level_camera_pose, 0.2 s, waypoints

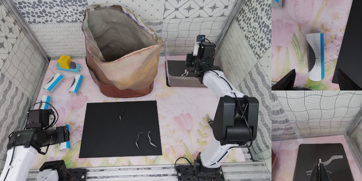R 281 633 621, 6 49 87, 100 0 -7, 2. L -372 745 241, -8 94 33, 97 0 23, 75. Camera 850, -2 84 54, 100 3 0
R570658405506549587600500493002 L407686310492594533597500523075

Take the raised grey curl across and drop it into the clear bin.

R571658405506549587600500493000 L407687310492594532597500523075
